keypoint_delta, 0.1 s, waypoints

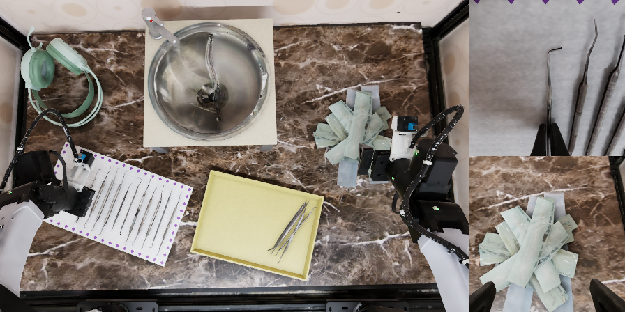R 333 771 122, -1 78 63, 100 -1 2, 94. L -401 866 10, 1 100 4, 94 0 -33, 3. Camera 885, -2 99 13, 100 2 0

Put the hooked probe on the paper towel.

R500501499500498501500498501 L502498502500500510509500507
